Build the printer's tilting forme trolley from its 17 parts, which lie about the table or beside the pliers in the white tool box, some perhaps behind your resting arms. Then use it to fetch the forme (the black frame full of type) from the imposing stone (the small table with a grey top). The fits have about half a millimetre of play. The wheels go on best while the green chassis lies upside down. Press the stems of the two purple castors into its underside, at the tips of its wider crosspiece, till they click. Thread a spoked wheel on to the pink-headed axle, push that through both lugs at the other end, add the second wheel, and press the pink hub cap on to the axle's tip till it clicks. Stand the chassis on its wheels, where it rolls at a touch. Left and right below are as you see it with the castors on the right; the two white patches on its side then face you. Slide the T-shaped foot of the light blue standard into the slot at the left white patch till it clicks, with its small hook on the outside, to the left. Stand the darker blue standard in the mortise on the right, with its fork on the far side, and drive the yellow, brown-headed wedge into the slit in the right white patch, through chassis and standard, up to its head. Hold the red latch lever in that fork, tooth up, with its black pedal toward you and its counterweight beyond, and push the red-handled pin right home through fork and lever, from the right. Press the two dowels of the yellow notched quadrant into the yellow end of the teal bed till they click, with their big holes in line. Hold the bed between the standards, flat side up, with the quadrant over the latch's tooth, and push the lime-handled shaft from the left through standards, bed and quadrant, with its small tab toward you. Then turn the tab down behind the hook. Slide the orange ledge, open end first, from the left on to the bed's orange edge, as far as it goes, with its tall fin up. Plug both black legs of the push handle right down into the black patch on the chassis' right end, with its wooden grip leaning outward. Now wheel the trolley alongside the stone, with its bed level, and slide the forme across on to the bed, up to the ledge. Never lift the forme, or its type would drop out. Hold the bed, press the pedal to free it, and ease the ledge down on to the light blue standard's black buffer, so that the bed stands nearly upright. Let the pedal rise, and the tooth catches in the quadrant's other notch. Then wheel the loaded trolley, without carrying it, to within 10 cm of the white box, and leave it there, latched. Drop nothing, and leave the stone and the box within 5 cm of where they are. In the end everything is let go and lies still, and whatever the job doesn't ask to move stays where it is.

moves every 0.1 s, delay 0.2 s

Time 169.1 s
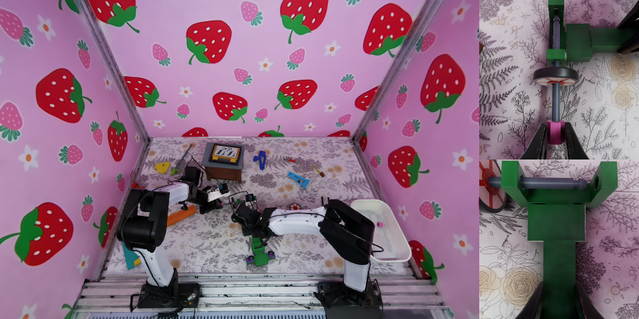C551 R509720344489586550598500520028 L477717361562577516521504402017

L511500503
L513500504
L514500504
L512500504
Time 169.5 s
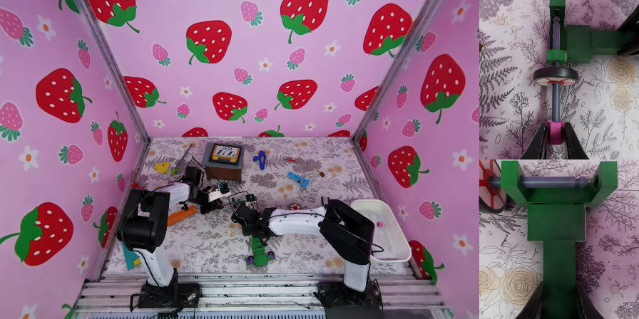C551 R509720344490586550598500520028 L477717361562577516522503403017

L510500504
L509500503
L508500503
L508500503
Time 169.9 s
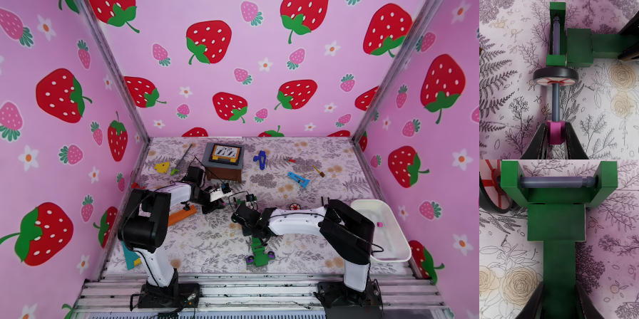C551 R509720344490586550598500519028 L479717361561577517523503403017

L508500503
L507500503
L505500502
L505500502
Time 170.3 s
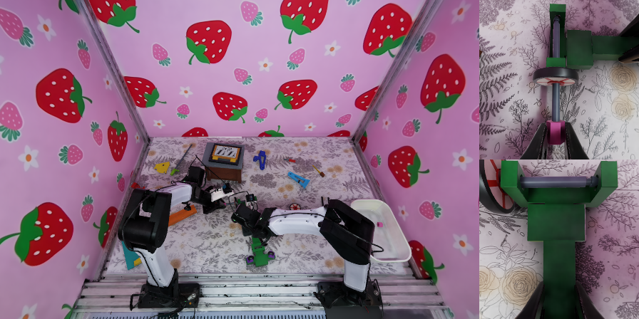C551 R509720344490586550598500519028 L480717362561577517522504403017

L503501503
L501502503
L502502502
L503502500
L503501500
L503499500
L503498501
L502497501
L501497503
L501497504
L501498505
L501499506
L501501506
L501503506
L502504504
L503505502
L503504500
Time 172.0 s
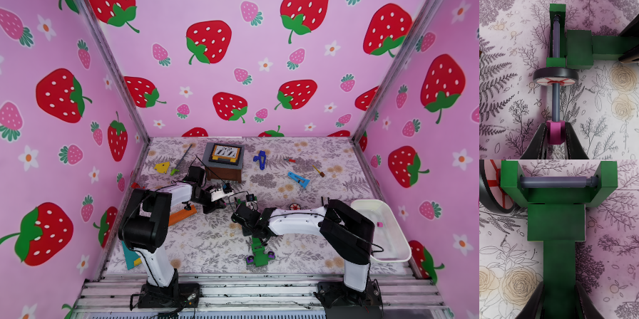C551 R509720344490586550598500519028 L480717362561577517522504403017

L504503498
L503502497
L503499496
L502497499
L501495500
L501495502
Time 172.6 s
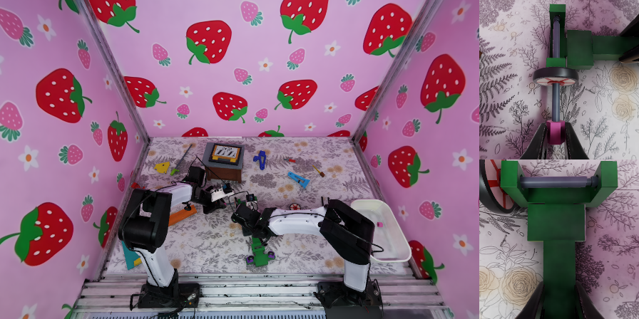C551 R509720344490586550598500519028 L480717362561577517522505403017

L500495505
L500497506
L500499508
L501502507
L501504506
L502502504
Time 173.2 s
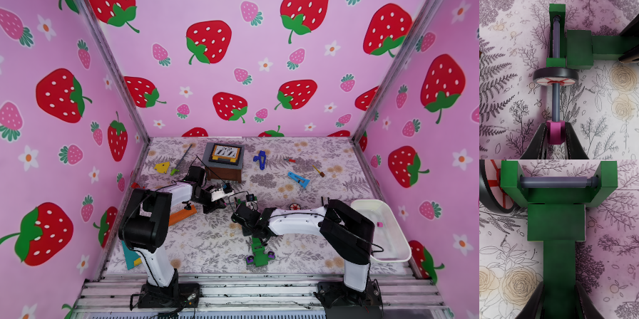C551 R509720344490586550598500519028 L480717362561578517522504402017

L502500502
L502500502
L502500502
L502500502
L502500502
L502501502
L502501501
L502501501
hold
L498501500
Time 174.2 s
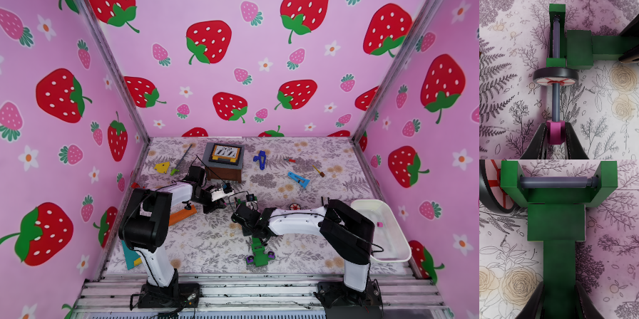C551 R509720344490586550598500519028 L480717362561578517522504402017

L495501500
L492501499
L489500498
L487500498
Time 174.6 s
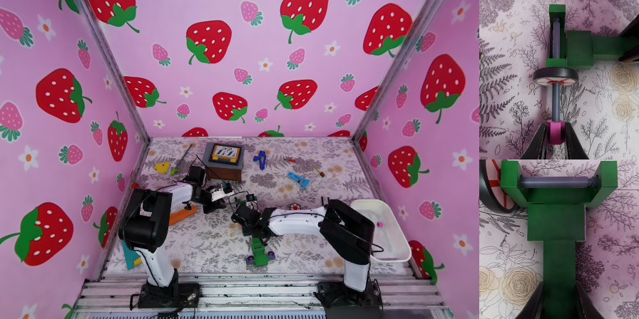C551 R509720344490586550598500519028 L480717362561577517522504402017

L486500499
L488500498
L489499498
L490499499
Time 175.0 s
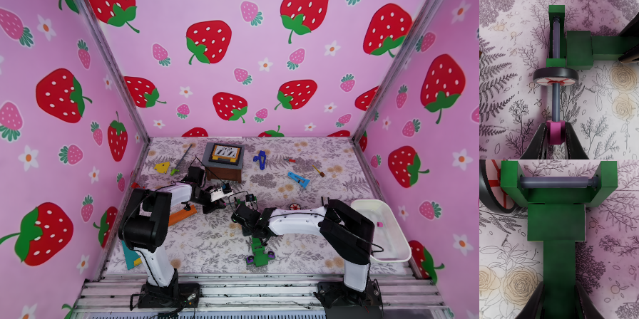C551 R509720344489586550598500520028 L479717362562577517521504402017

L490499499
L490499499
L490499499
L492499499
L495499499
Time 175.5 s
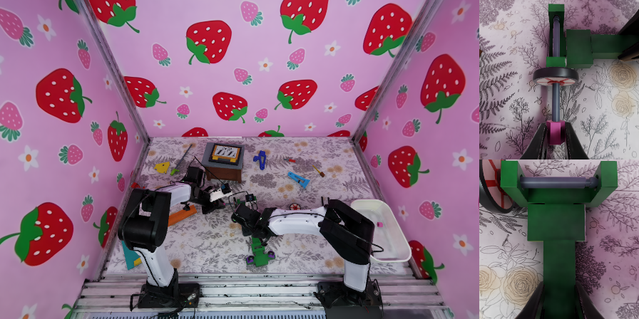C551 R509720344489586550598500520028 L478717361562577517521504402017

L497499500
L498499500
hold
hold
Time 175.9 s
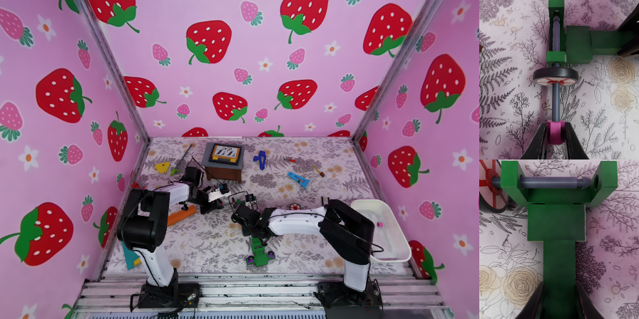C551 R509720344489586550598500520028 L477717361562577516521504402017

hold
hold
hold
hold
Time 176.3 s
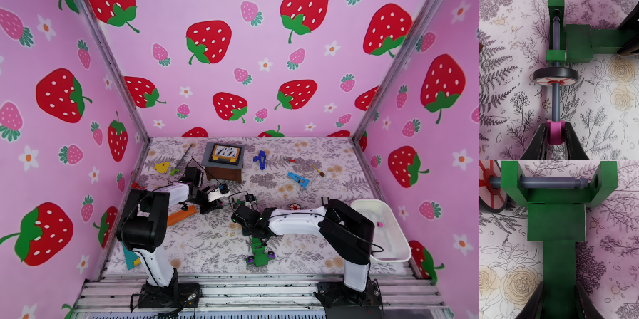C551 R509720344489586550598500520028 L477717361562577517521504402017

L503501501
L505501500499500499490
L507501501
L507501502
L509501502
L511501503
L513501504
L515501504
L513501504
L511501504
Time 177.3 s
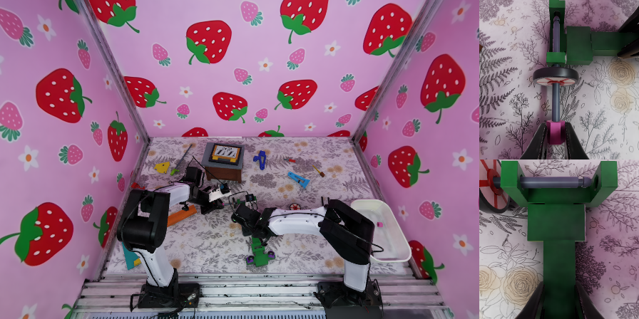C551 R509720344489586550598500520028 L478717361561577517522503403017

L509501503
L509501503
L509501503
L509501503
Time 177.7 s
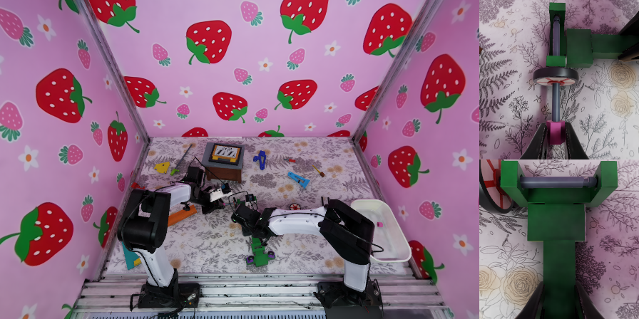C551 R509720344489586550598500520028 L479717361561577517523503403017

L508501503
L506501503
L505501502
L504501501
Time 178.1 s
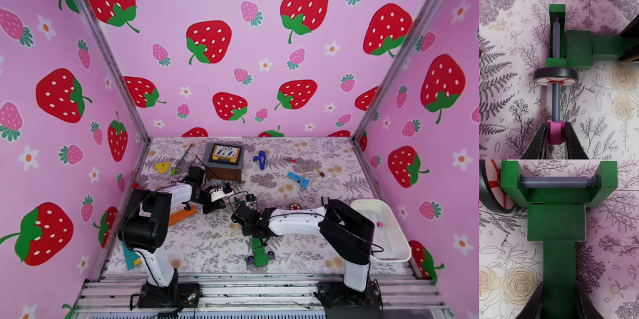C551 R509720344490586550598500519028 L480717362561577517522504403017

L503502500
L503501500
L503501500
L502501500
L502501500
L500502500
L499503500
L500503499
L501503498
L501502498
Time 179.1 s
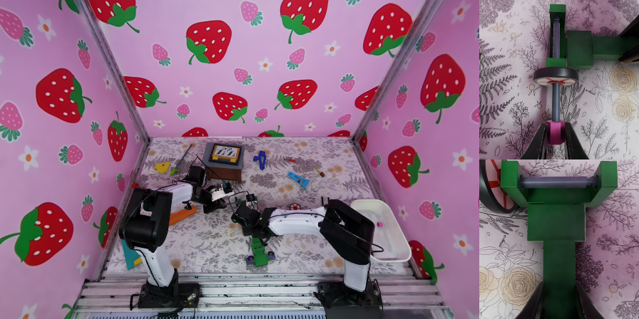C551 R509720344490586550598500518028 L480717362561577516521504402017

L501500497
L500499498
L500498499
L499498500
L499498502
L499499504
L498500505
L498502503
L498504503
L499505501
L500506499
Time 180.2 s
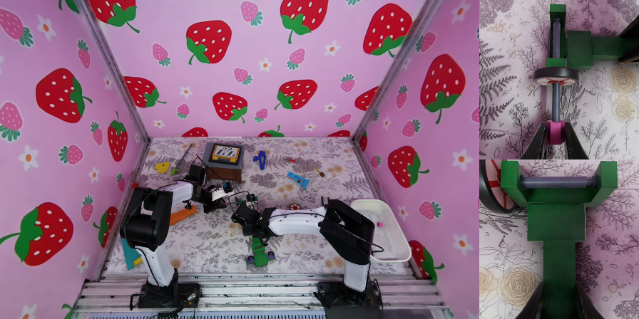C551 R509720344491586550598500518028 L480717362562577515521503402017

R498500500 L500505497
R498500500 L500504495
R498500500 L500502494
R498500500 L500499494
R497500500 L498497495
R497500500 L497495497
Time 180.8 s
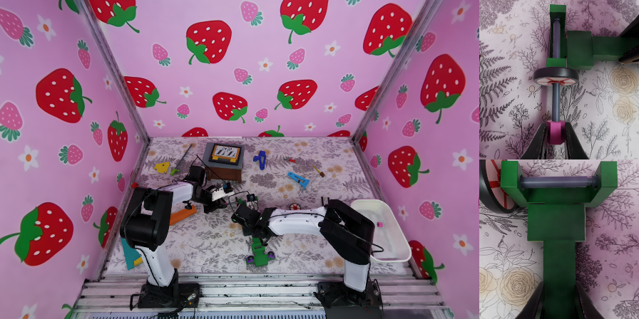C551 R510720344491586550598500518028 L481717362562577516521504402017

R497500500 L497495499
R497500500 L497495503
R498500500 L497497505
R498500500 L496499506
R497500500 L497502505
R497500500 L498505503
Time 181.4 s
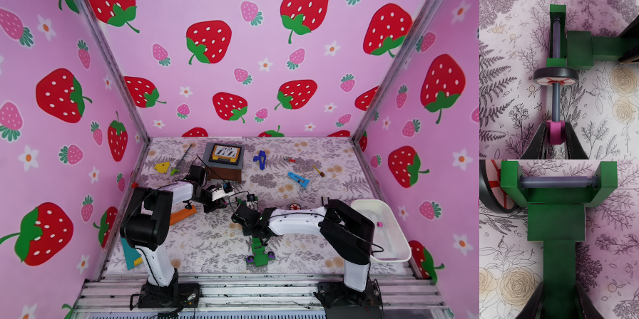C551 R510720344491586550598500518028 L481717362562577515521502402017

R497500500 L498503501
R498500500 L499501499
R498500500 L498501499
R498500500 L498501498
R498500500 L498501499
R497500500 L498501498
R497500500 L498501498
R497500500 L498501498
R498500500 L498501499
R497500500 L498501498
R497500500 L495501498
R497500500 L492501498
R497500500 L489501497
R498500500 L487501497
R498500500 L484501496
R498500500 L484501496
L485501497
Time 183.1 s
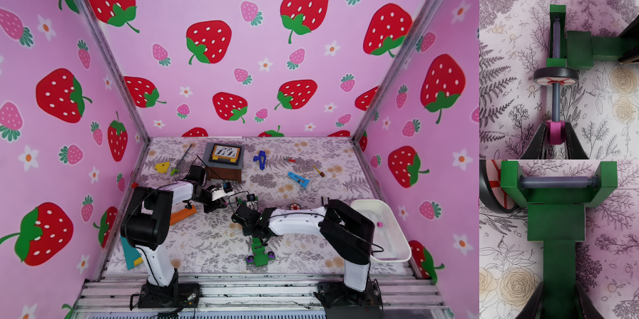C551 R509720344491586550598500518028 L480717362563576515521502402017

L487500497
L488500497
L489500497
L489500497
